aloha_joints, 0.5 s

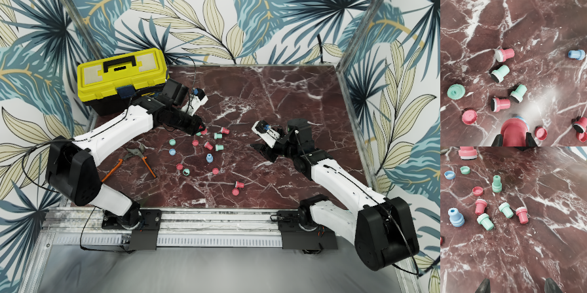R joints 19 56 23 -3 -28 -28, 254 -135 127, 51 68 -53, 83 -54 12, 43. L joints -31 85 66 -38 17 -4, 293 66 154, 25 -51 -83, -58 -76 29, 17. Camera -159 -24 879, 46 2 -89, 1 -100 -2
[-0.546, 1.491, 1.145, -0.672, 0.298, -0.068, 0.18, 0.327, 0.984, 0.408, -0.057, -0.497, -0.486, 0.48]

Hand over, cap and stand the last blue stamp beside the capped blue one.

[-0.575, 1.564, 1.121, -0.707, 0.026, -0.008, 0.00, 0.296, 1.123, 0.557, -0.398, -0.285, -0.528, 0.48]
